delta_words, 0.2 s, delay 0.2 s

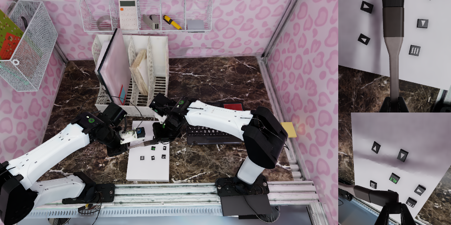R -57 764 309, -41 90 -11, 88 43 22, 15. L -191 766 280, 24 97 4, 25 -2 -97, 10. Camera 875, -2 87 50, 100 2 0

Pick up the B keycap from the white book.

R down 1 tipaway 0 close 4 L left 1 up 2 away 5 tipaway 0 close 10
